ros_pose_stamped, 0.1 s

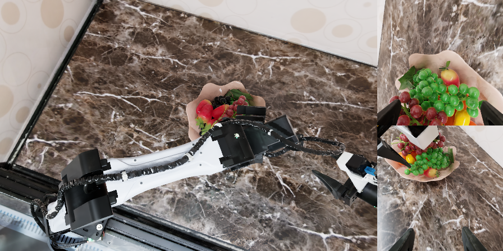R 340 -280 151, 39 75 -53, 92 -37 14, 58. L 373 -92 131, 53 -18 -83, -83 -29 -47, 93. Camera 156 14 748, 27 9 -96, 33 -94 0
right_pose: {position: {x: 0.3398, y: -0.2804, z: 0.1513}, orientation: {x: -0.708, y: -0.515, z: -0.432, w: 0.217}}
right_gripper: {position: 0.0576}
left_pose: {position: {x: 0.3733, y: -0.0917, z: 0.1312}, orientation: {x: -0.754, y: 0.587, z: -0.279, w: 0.097}}
left_gripper: {position: 0.0931}

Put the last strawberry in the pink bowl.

right_pose: {position: {x: 0.3398, y: -0.2803, z: 0.1512}, orientation: {x: -0.707, y: -0.515, z: -0.432, w: 0.217}}
right_gripper: {position: 0.0573}
left_pose: {position: {x: 0.3613, y: -0.0802, z: 0.1825}, orientation: {x: -0.757, y: 0.576, z: -0.294, w: 0.097}}
left_gripper: {position: 0.0937}
